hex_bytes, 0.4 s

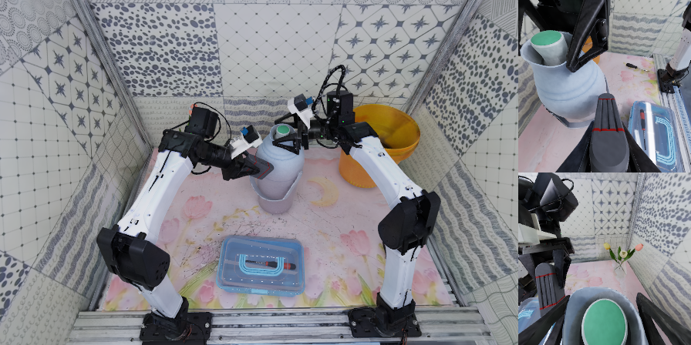R 59 514 576, -97 20 11, 11 -2 99, 80. L -13 554 475, 80 57 19, 23 0 -97, 26. Camera 885, 0 77 63, 100 0 0

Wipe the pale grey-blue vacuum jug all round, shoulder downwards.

80580080B80080080044D7536D88848C484E868DB7
